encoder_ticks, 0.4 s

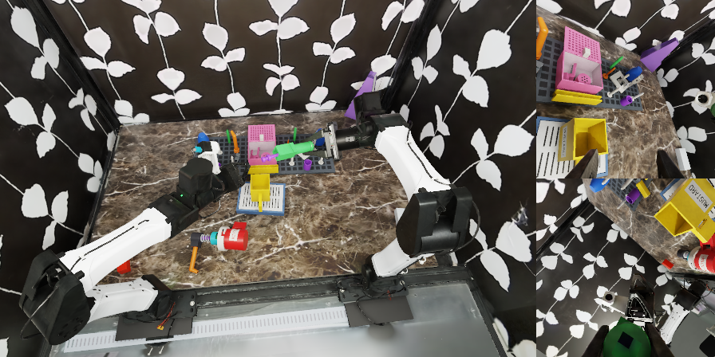R joints 0 86 78 -51 -63 79, 329 -139 276, 19 89 -41, -77 -13 -63, 28. L joints -41 68 44 3 -1 -47, 302 48 235, 71 -59 -37, -22 -69 69, 44. Camera -160 3 880, 55 -4 -84, -9 -100 -1
2053,3031,2938,1462,1335,2942,28,1583,2823,2549,2078,2031,1508,44

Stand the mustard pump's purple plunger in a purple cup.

2053,3031,2938,1462,1335,2942,0,1440,2754,2470,2312,1941,1382,45
